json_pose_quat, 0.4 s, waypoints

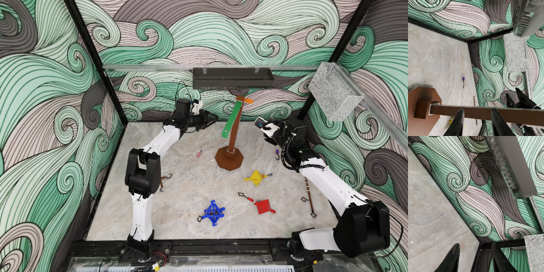R 443 -225 288, 95 13 -29, 31 -51 80, 38. L 510 14 251, 38 -87 -30, -17 -38 91, 34. Camera -135 75 876, 65 -1 -76, -1 -100 1
{"right": {"position": [0.443, -0.225, 0.288], "rotation": [0.247, 0.679, 0.428, 0.543], "gripper": 0.038}, "left": {"position": [0.510, 0.014, 0.251], "rotation": [0.554, 0.804, 0.039, 0.212], "gripper": 0.034}}

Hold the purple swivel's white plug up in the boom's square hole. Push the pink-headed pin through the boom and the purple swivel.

{"right": {"position": [0.455, -0.265, 0.213], "rotation": [0.181, 0.844, 0.250, 0.438], "gripper": 0.037}, "left": {"position": [0.511, 0.037, 0.182], "rotation": [0.377, 0.873, -0.016, 0.310], "gripper": 0.033}}
